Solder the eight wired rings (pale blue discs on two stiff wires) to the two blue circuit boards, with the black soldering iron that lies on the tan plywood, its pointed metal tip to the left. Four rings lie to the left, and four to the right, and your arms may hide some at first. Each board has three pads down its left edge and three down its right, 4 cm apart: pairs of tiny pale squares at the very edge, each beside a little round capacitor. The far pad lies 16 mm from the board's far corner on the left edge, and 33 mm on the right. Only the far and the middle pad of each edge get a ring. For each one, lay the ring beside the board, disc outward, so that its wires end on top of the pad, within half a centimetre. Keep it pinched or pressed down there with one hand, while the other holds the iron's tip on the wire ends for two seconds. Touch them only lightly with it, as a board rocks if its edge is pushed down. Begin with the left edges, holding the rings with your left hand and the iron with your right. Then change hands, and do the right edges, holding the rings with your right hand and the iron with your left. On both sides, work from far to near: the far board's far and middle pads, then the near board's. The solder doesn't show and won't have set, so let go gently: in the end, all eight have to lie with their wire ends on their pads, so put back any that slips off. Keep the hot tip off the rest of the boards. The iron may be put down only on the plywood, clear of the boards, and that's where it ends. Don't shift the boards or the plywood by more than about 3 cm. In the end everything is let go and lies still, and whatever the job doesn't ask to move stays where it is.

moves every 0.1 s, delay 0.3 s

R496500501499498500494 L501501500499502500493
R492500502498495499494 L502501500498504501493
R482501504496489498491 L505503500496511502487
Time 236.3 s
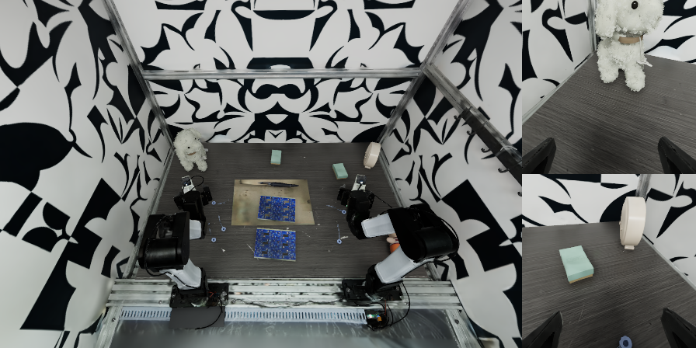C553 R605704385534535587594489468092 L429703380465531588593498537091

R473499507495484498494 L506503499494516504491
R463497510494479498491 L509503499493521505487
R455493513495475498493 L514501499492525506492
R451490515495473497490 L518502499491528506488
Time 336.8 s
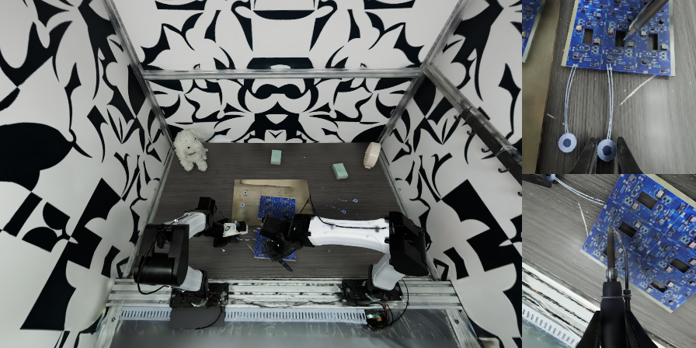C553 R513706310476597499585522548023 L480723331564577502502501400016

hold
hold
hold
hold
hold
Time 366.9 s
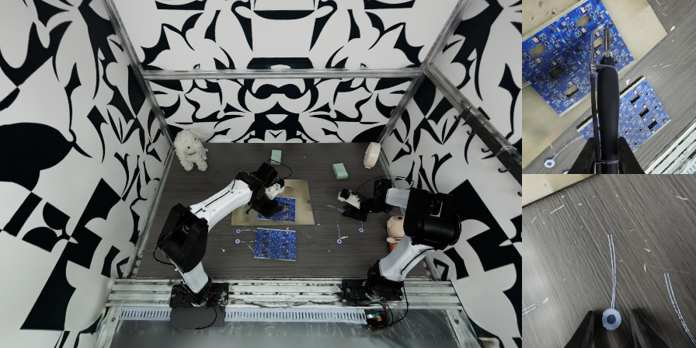C553 R595725363450583523542500591034 L513697347536593506573476436018

R500500500500500500494
R500500500500500500494
R500500500500500500494
R500500500500500500494
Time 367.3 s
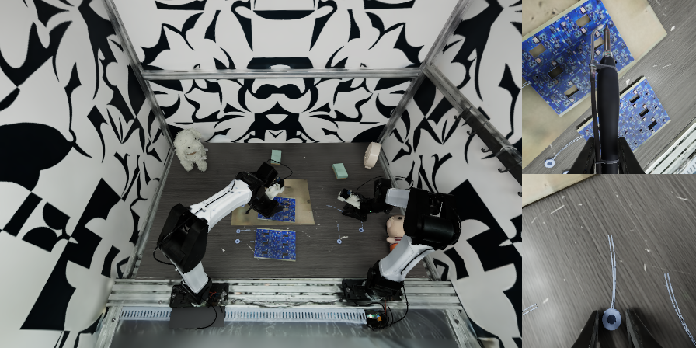C553 R595725363450583523542500591026 L513697347536593506573476436018

R500500500500500500494
R500500500500500500494
R500500500500500500494
R501500500500500499494
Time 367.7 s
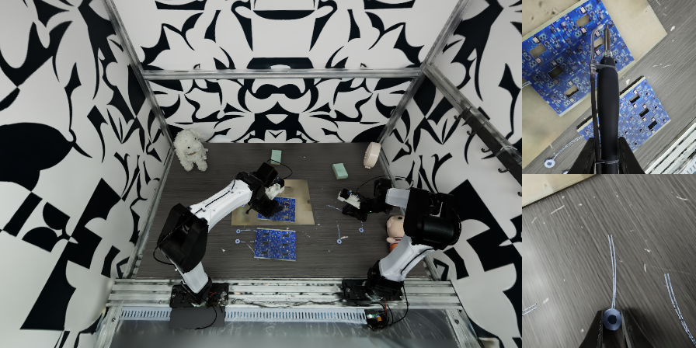C553 R595725363450583523542500591018 L513697347536593506573476436018

R501500500500500499495
R500500500500500500507
R501495500
R501490500
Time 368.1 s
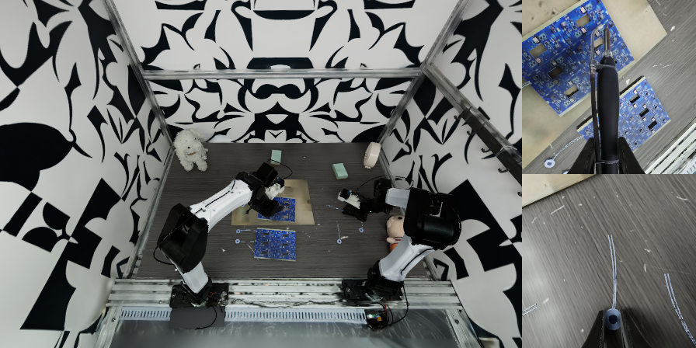C553 R595725363450583523542500591016 L513697347536593506573476436018

R500479500
R500468500
R501469502
R501475505
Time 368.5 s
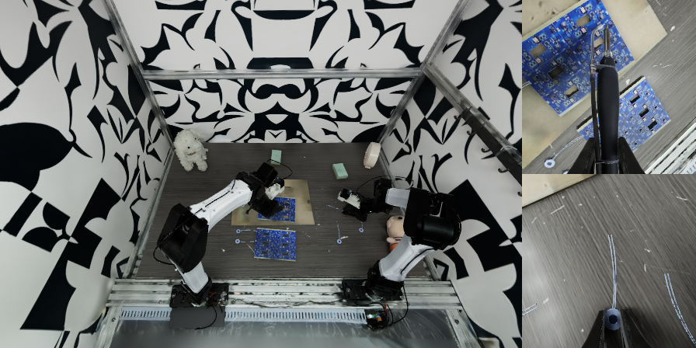C553 R595725363449583522542501591016 L513697347536593506573476436018

R501485503
R500489501
R501489503
R501489504
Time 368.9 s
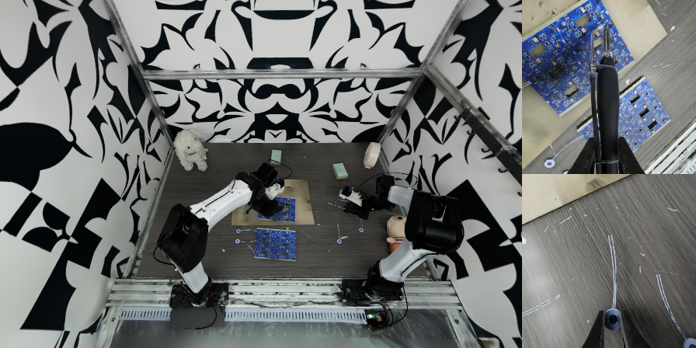C553 R595720362450583522542502591016 L513697347536593506573476436018

R501489505503501499500
R501491505503501499500
R495495504502499500500
R488498503501498500500
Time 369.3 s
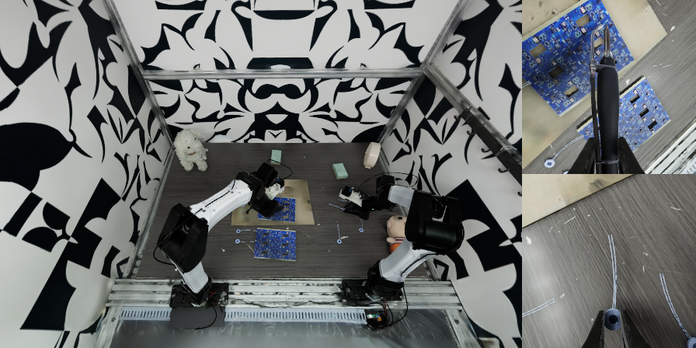C553 R595719362449584521542502591016 L513697347536593506573476436018

R474499503500495501500
R462498504500493502500
R463498506501494502500
R463497508502495503500
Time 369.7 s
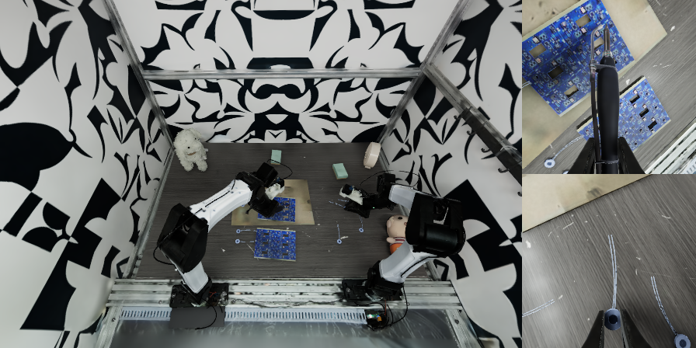C553 R594717363450583523541500591016 L513697347536593506573476436018

R462496510502495503500
R457496511502494503500
R454496512502493504500
R457500510501494504500
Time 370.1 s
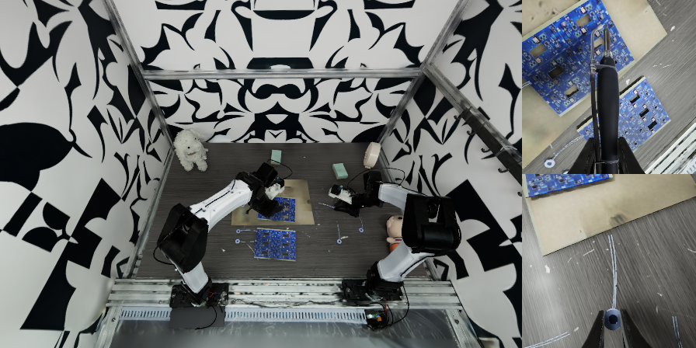C553 R582716362447583517533502594016 L513697347536593506573476436018

R462504508500495504500
R473506506499497503500
R477507506499498503500
R480508507500498503500
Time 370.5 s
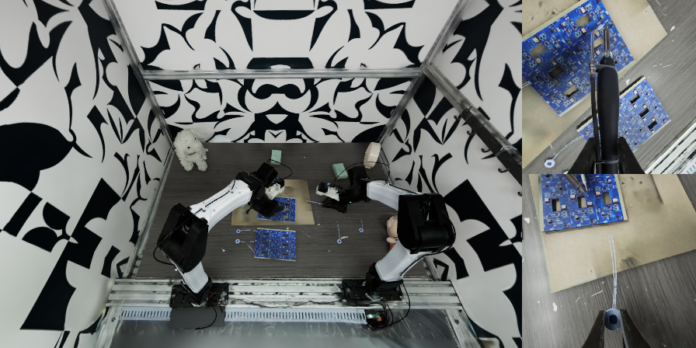C553 R569714365444581514524499597016 L513697347536593506573476436018

R482509506500498503500
R487512504499498503500
R492514504
R494512504
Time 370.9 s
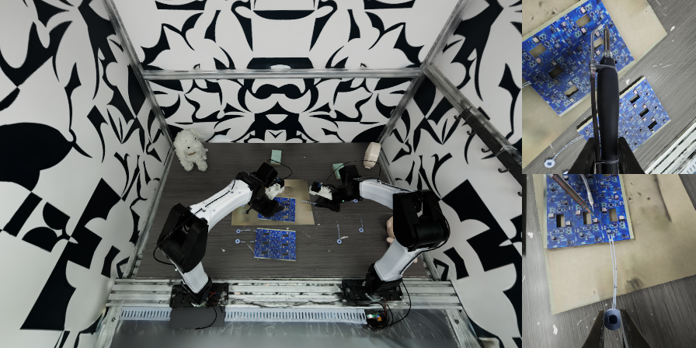C553 R563714365443581512520500598016 L513697347536593506573476436018

R494512503
R494512502
R494513501
R494516500
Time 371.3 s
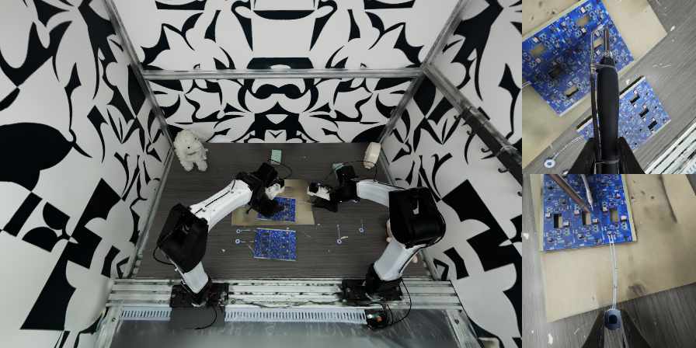C553 R562716366442581512520500598016 L513697347536593506573476436018

R495517498
R495517497
R495516495
R495514494498500502500
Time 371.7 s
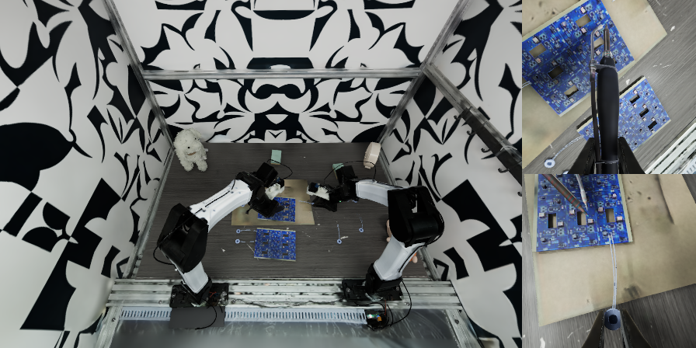C553 R561718368442581513520498598016 L513697347536593506573476436018

R495513494497500502500
R495513494497500502500
R495512494497499502500
R495512494497499502500
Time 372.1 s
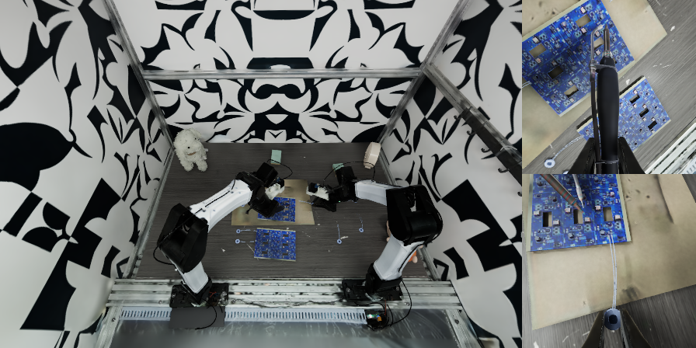C553 R561719368442580514520498598016 L513697347536593506573476436018

R496510494497499502500
R497506496
R498501499
hold
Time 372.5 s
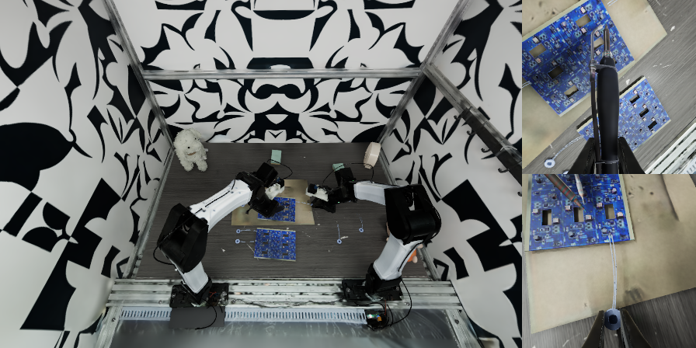C553 R561721367442580512520499598016 L513697347536593506573476436018

hold
hold
hold
hold
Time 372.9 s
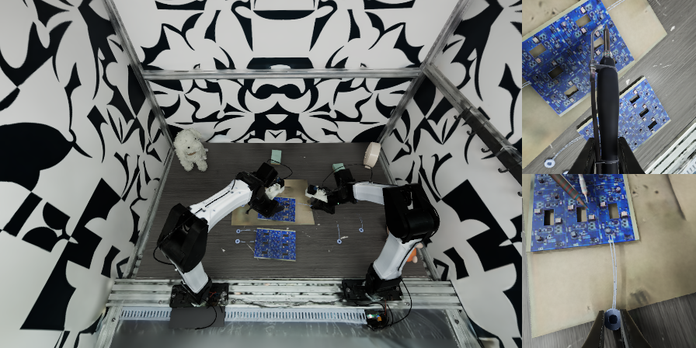C553 R560721367440579512520500598016 L513697347536593506573476436018

L502500502
L504500503
R500502500 L509500507
R500502500 L514500511
R500502500 L513500512
R500503500 L512506510
R500504501 L509509508498500502490
R500505501 L508512506
R500505501 L506514505
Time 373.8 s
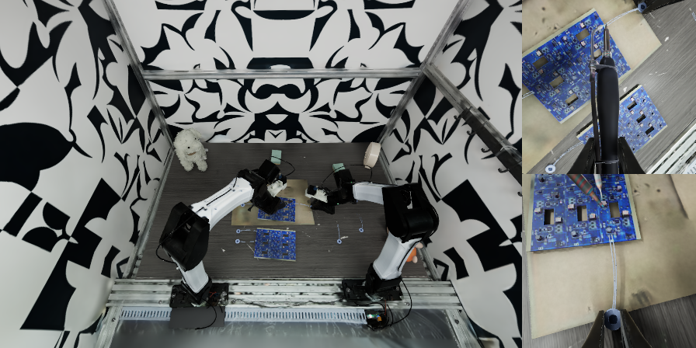C553 R560722367440579511520501598016 L516695349537592508573476436018

R500503501 L504513503
L503514503
L503518503
R500501501 L502519502498499502490
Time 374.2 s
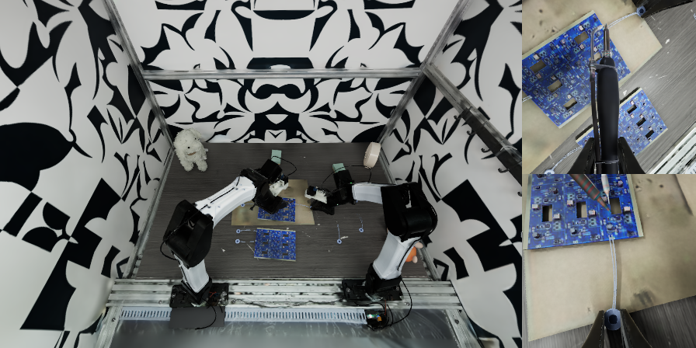C553 R560724366440580511519502598016 L517696350537593508573476436018

L501521500497499503490
L500520500497499503490
L501518500497500503490
L500516500498500503490
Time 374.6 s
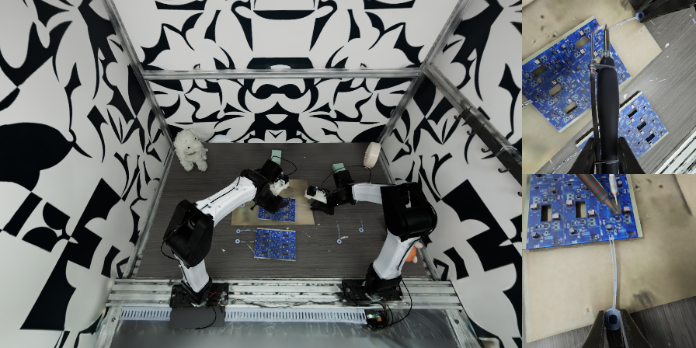C553 R560724367440579511519501598016 L518697351538592509573476436018

L500516500498500503490
L500515500498500503490
L500515500498500503490
L499513500498500503490
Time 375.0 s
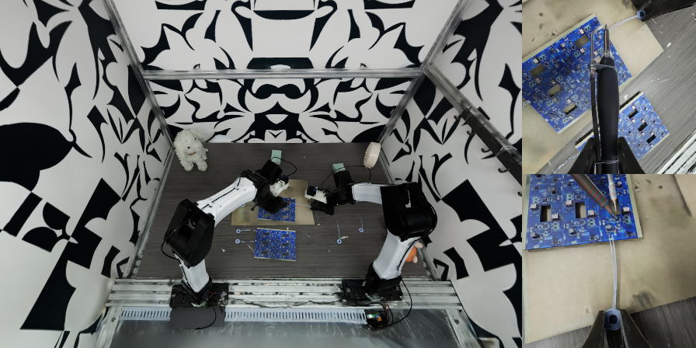C553 R560724367440579511519501598016 L518698351538592509573476436018

L499508500
L499503500
hold
hold
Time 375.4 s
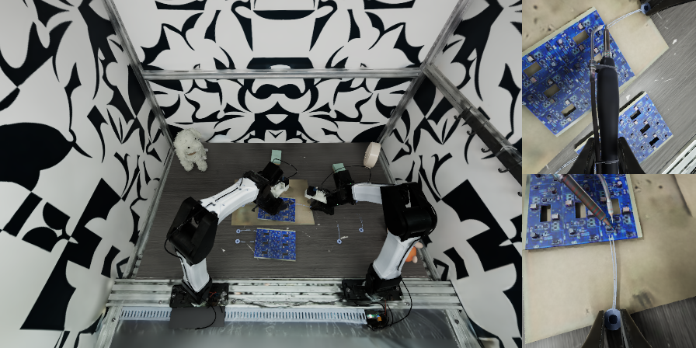C553 R560724367440579511519501598016 L518702351536593507574476437018

hold
L500500500
L500501499
L501503498
L501505497
L501505498
L501504499
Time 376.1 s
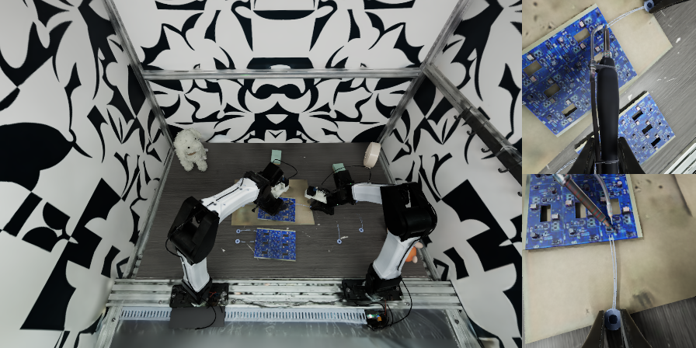C553 R560724367440579511519501598016 L518702351535593507574477437018

hold
hold
hold
hold
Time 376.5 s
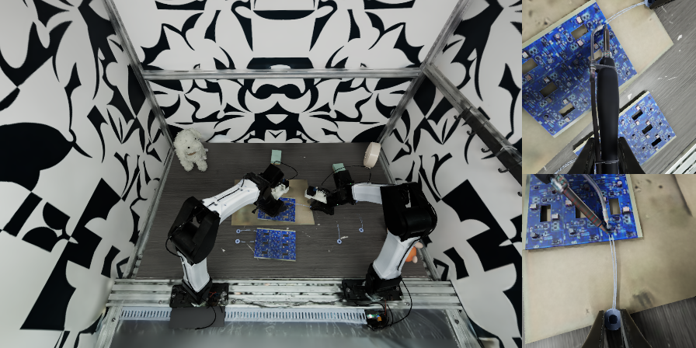C553 R560724367440579511519501598016 L518703350535593506574477437018

hold
hold
hold
hold
hold
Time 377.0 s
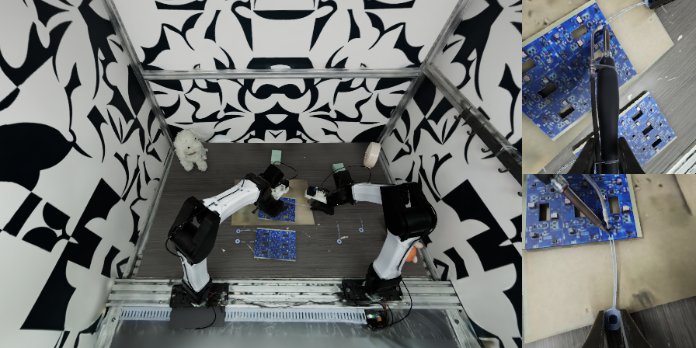C553 R560724367440580511520501598016 L518703350535593507574477437018

L500499500
hold
hold
hold
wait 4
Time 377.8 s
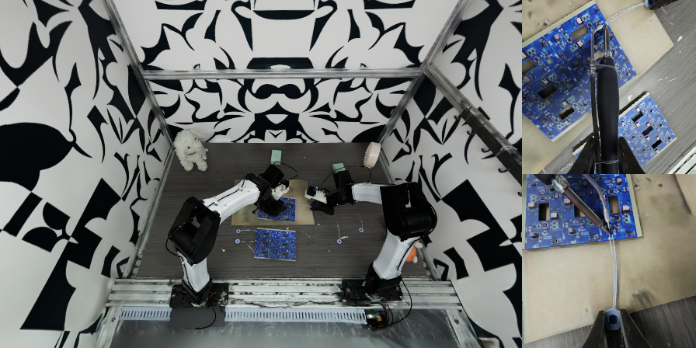C553 R560724367441580511520501598016 L518704350535593507574477437018

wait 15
L498497500
L496496500
L496496500
L497496499
L497491499
L497487499
L498477499
L499468502
L501470504
L501478503502500498490
L499489501
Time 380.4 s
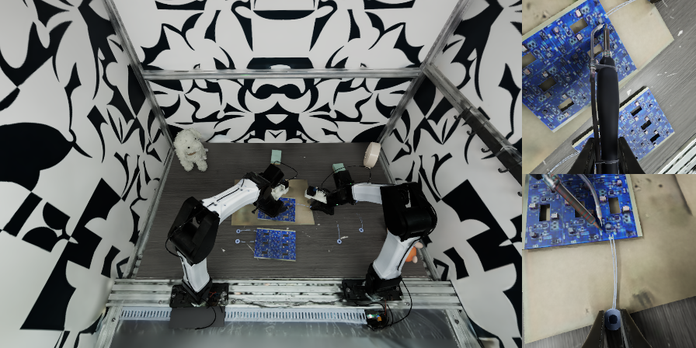C553 R560724367440579511520501598016 L517702349534594505574477437018

L499494501
L501494503
L502493504502500498490
L502493505502500498490
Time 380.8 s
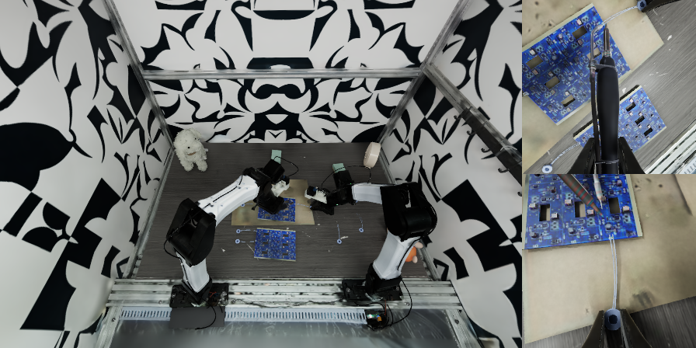C553 R560724367440579511520501598016 L517697349534594505574477437018

L502494504502500498490
L501495503
L501497501
hold
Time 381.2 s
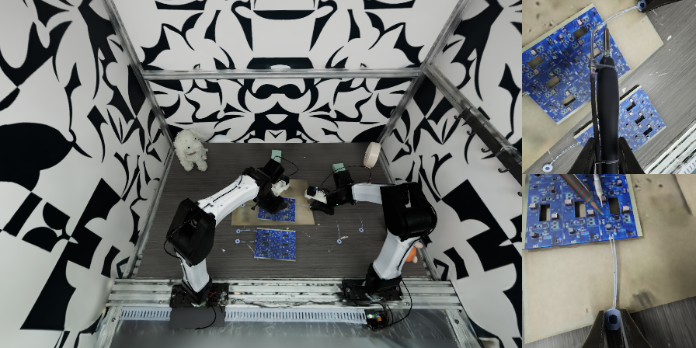C553 R560724367440579511520501598016 L517696350534594505574477437018

hold
hold
hold
R500500500500500500514
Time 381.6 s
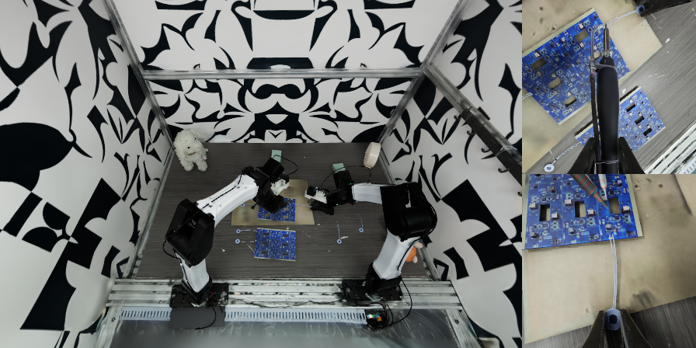C553 R560724367440579511520501598016 L517695350535594506574477437018

R500500500500500500513
R500500500500500500509
hold
hold
hold
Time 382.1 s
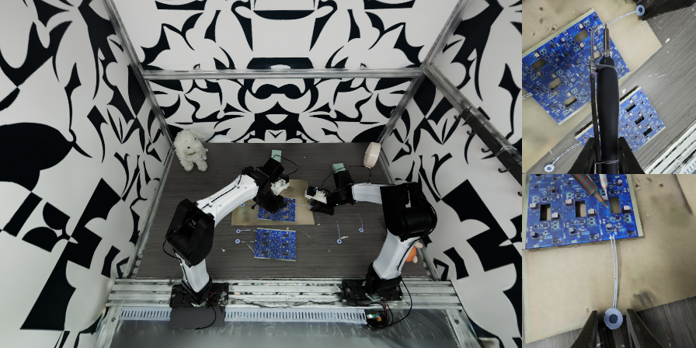C553 R560724367440580511520501598028 L517695350535594506574477437018

L499500497
L496500494
R500498501 L490500486500501499490
R500496501 L485502478
R500488501 L481505472
R500480501 L482506472499501500490
R501472502502501500500 L487510477
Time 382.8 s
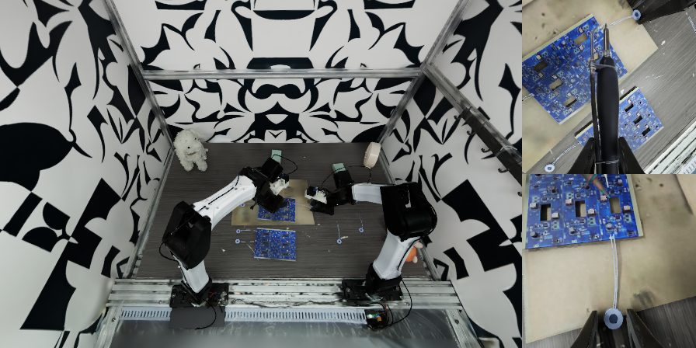C553 R560724366440580511520501598028 L517693349537593508573477436018

R501463504504503500500 L492513481
R504465502505509500500 L498516488
R507471498504514500500 L501518491
R512483490502521499505 L503518492
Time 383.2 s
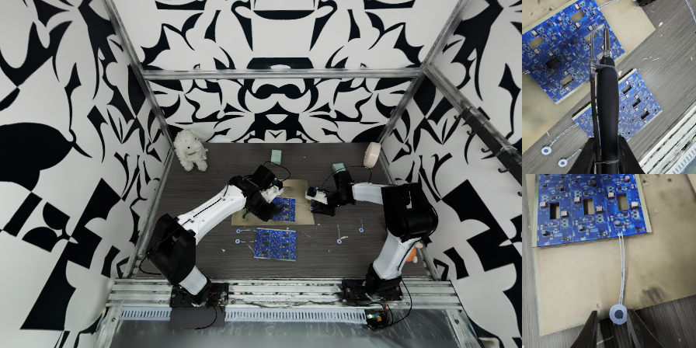C553 R561721364441580508520504598028 L511693341538592509573476436018

R515492486501526498505 L504517493
R516493488502530498500 L502515494
R517491493504532498500 L501513495
R518489497505533498500 L500512495498499502490
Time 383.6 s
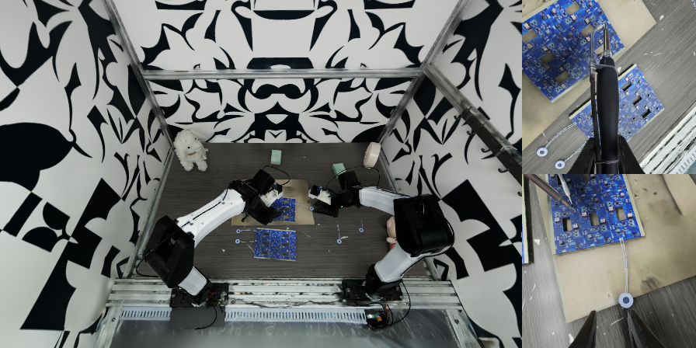C553 R562716360442580515531504595031 L511695339538592508572476435018

R519489498506533498500 L499511495498499502490
R519490497505534498500 L499511494497499502490
R520491496505534498500 L498511494497498502490
R521491496505535499500 L498510494497498502490
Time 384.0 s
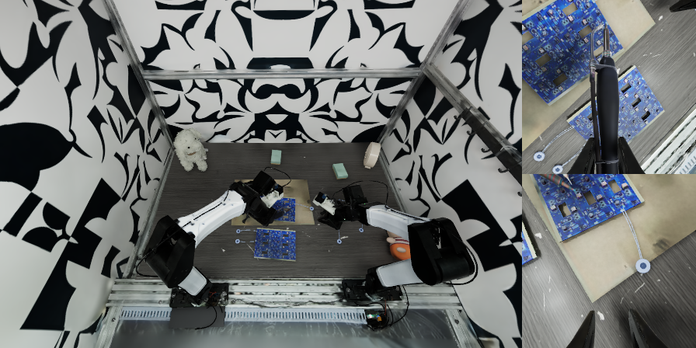C553 R565717351450582527555505584033 L512696339539592509572476434018

R522491495505535499500 L498509495497499502490
R523491494504536499500 L499505498
R524492492503536499500 L499504499
R526495489502537499500 L499504499
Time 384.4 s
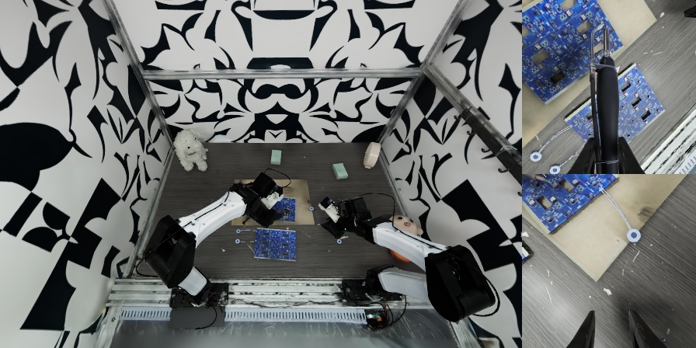C553 R569717345462584540575503566033 L512698338538592508572476435018

R528497487502537499500 L499503500
R529498485502538499500 L499503500
R530498485502538498500 L500503500
R529500486502537498500 L500503500
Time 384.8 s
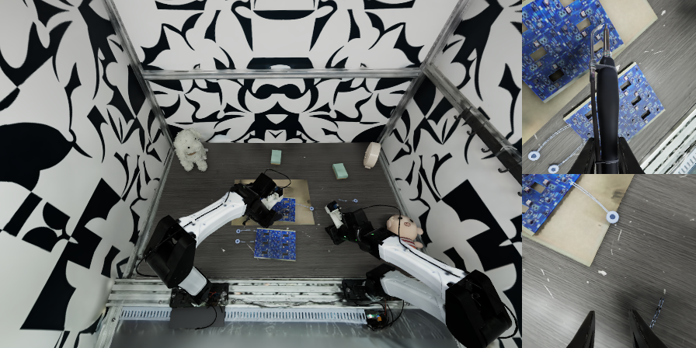C553 R572716339476584549592503540033 L512698338538592508573475436018

R529501489503535498500 L500502500
R526500494504529498500
R522499498506524499500
R518499501506520499500
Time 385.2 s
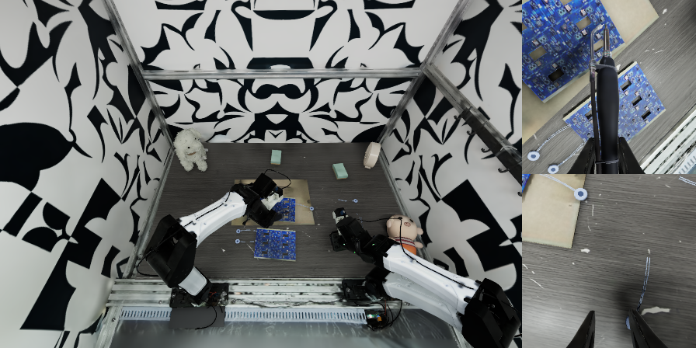C553 R576717333489586551599502517033 L512699338538592507573475436018

R514498504507515499500
R510498507507511499500
R508499508507508499500
R506498509507506499500
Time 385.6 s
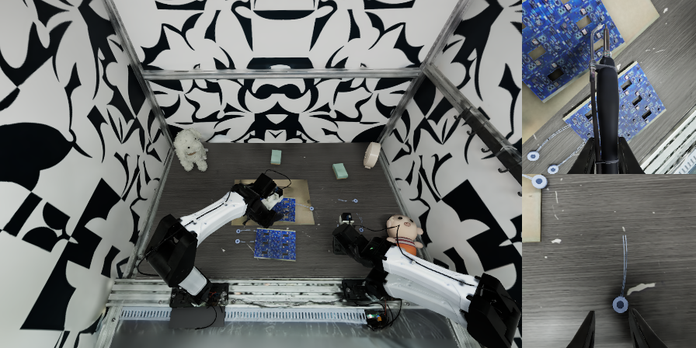C553 R580720330500586551600501499033 L512699338538592507573475436018

R504497510507505500500
R502496512508504501500
R501496512508504501500
R501496512508504501500
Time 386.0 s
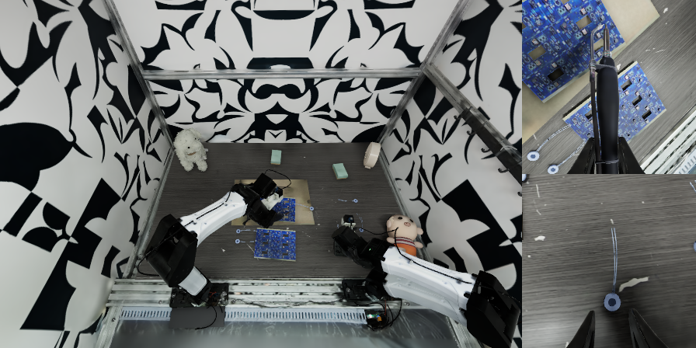C553 R582722329503587550600500494033 L512699338538592507573475436018

R501493512508504501500
R501492512508504501500
R501491512508504500500
R502491512508504500500
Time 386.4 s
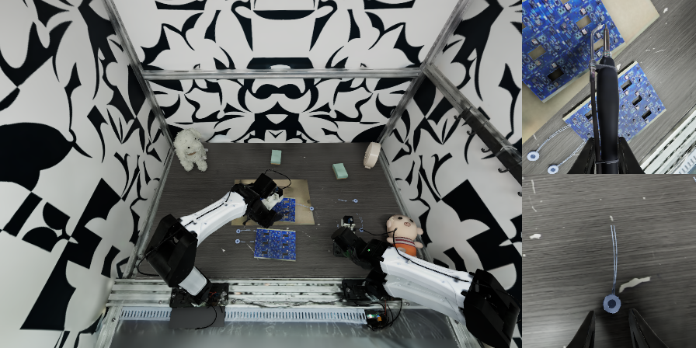C553 R582724329503587550600500494033 L512699338538592507573475436018

R502491512508503500500
R502492510507503500500
R502495507504502500500
R501496504503501500500
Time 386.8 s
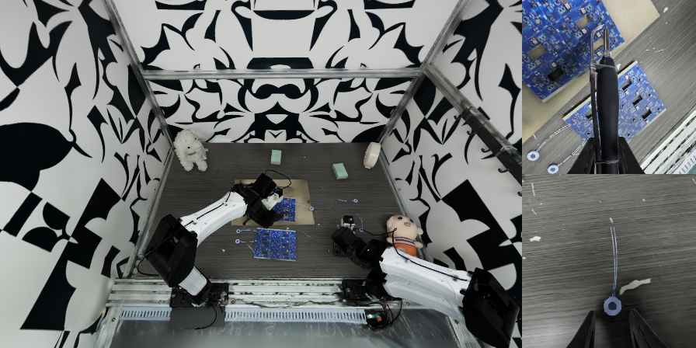C553 R582723330504585552600500492033 L512699338537592507573475436018

R501498502
hold
hold
hold
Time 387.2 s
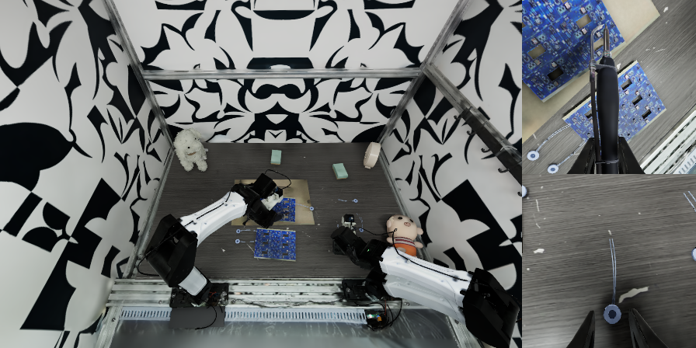C553 R582722332505583555600500491033 L512699338537592507573475436018

hold
R500502499
R500503499
R500507499
R499510499
R499510500
